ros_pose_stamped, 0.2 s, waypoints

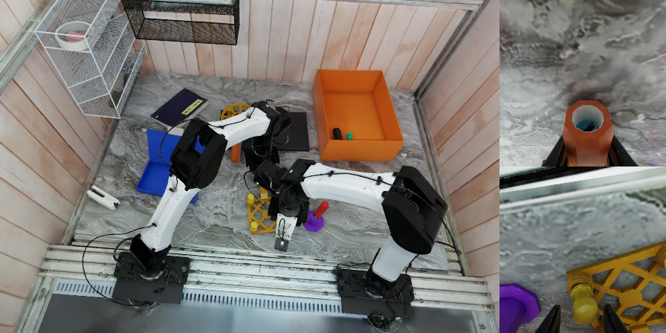R 152 -55 53, -2 1 -100, 17 99 0, 37. L 319 22 23, -18 -3 -98, 18 -98 -1, 29. Camera -186 33 894, 52 3 -85, 7 -100 1
right_pose: {position: {x: 0.1520, y: -0.0554, z: 0.0527}, orientation: {x: -0.085, y: -0.996, z: -0.002, w: 0.009}}
right_gripper: {position: 0.0375}
left_pose: {position: {x: 0.3187, y: 0.0219, z: 0.0230}, orientation: {x: 0.991, y: 0.092, z: -0.093, w: 0.004}}
left_gripper: {position: 0.0287}

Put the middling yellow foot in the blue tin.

right_pose: {position: {x: 0.1522, y: -0.0555, z: 0.0547}, orientation: {x: -0.243, y: -0.970, z: -0.007, w: 0.010}}
left_pose: {position: {x: 0.3188, y: 0.0218, z: 0.0230}, orientation: {x: 0.992, y: 0.091, z: -0.092, w: 0.005}}
left_gripper: {position: 0.0190}
